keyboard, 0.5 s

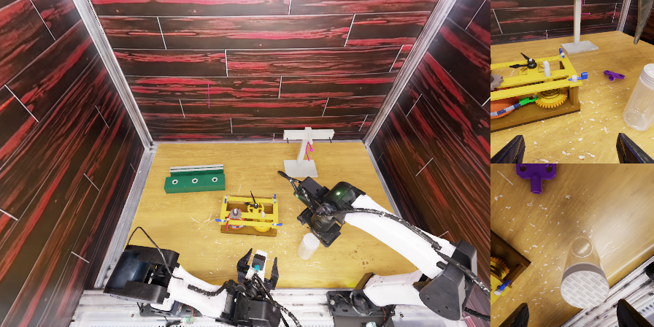R 217 721 302, 0 100 9, 65 7 -75, 75. L 50 764 235, 34 22 91, 94 -1 -35, 75. Camera 885, -1 77 63, 100 1 0

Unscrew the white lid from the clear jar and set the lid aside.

R> a6 f1 s4 k2 e1 j1 x1 L> d68 f30 w1 i4 e6 l1 x1
